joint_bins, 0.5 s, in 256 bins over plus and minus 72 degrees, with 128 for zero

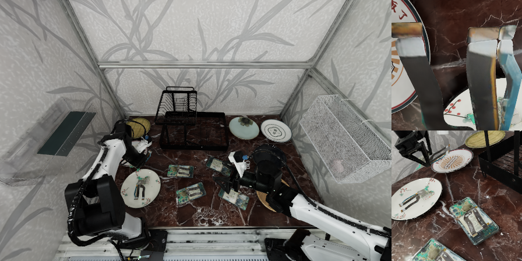R joints 40 69 32 20 -25 9, 238 -7 201, 38 88 -27, 85 -45 -27, 94. L joints 17 90 68 -57 4 45, 309 385 116, 21 0 -98, -47 -88 -10, 60. Camera -42 80 795, 64 4 -77, 6 -100 0

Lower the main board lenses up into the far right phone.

98 101 127 137 74 151 255 111 63 92 145 148 100 143
